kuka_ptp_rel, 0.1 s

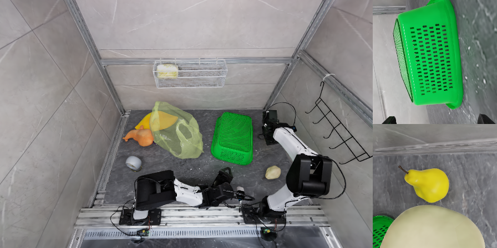R joints -5 93 71 -39 30 77, 380 -424 158, 36 -54 -76, -93 -11 -36, 63. L joints -82 108 51 26 -44 69, 179 -132 105, 77 -52 -37, -30 22 -93, 67. Camera -123 76 883, 64 0 -77, -1 -100 0

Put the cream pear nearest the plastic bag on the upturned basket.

R: PTP_REL {A1 1.08, A2 1.89, A3 2.52, A4 -0.96, A5 -0.20, A6 -0.15}
R: GRIP(57.7)
L: GRIP(68.0)
